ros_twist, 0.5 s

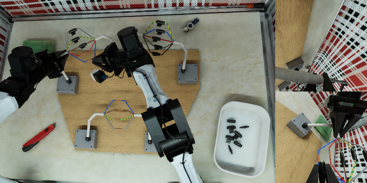R 467 26 143, 13 92 -36, 59 22 77, 10. L 498 148 153, 72 -36 -59, 69 29 66, 10. Camera 123 -238 942, 26 14 -95, 0 -99 -14

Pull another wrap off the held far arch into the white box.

right_twist: {linear: {x: -0.065, y: -0.130, z: 0.004}, angular: {x: -0.12, y: 0.14, z: -0.35}}
right_gripper: {position: 0.000}
left_twist: {linear: {x: 0.000, y: 0.000, z: 0.000}, angular: {x: 0.00, y: 0.00, z: 0.00}}
left_gripper: {position: 0.000}
